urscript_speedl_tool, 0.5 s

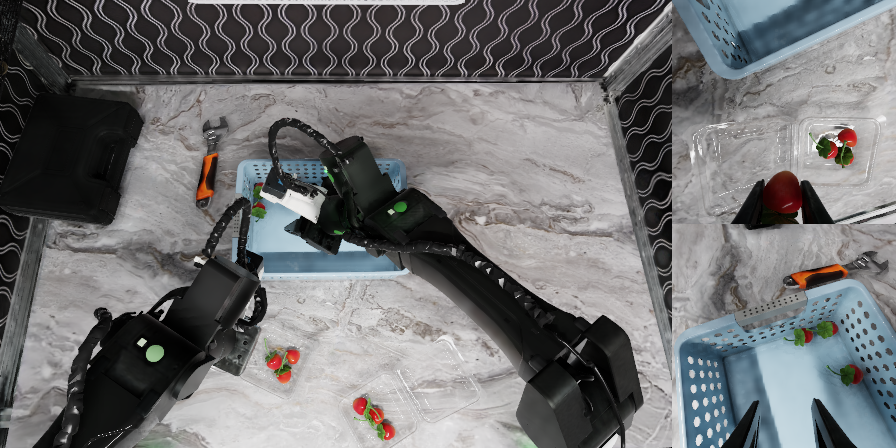R -52 659 231, -66 72 19, 30 2 95, 38. L -139 650 57, 6 98 21, 92 3 -39, 25. Camera 772, 2 95 32, 100 -2 0

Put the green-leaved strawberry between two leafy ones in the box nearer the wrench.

speedl(in_tool([0.021, 0.043, 0.030, 0.08, 0.06, -0.10]), a=5) # right
rq_move(153) # right
speedl(in_tool([-0.012, 0.055, 0.002, -0.04, -0.02, 0.04]), a=5) # left
rq_move(201) # left
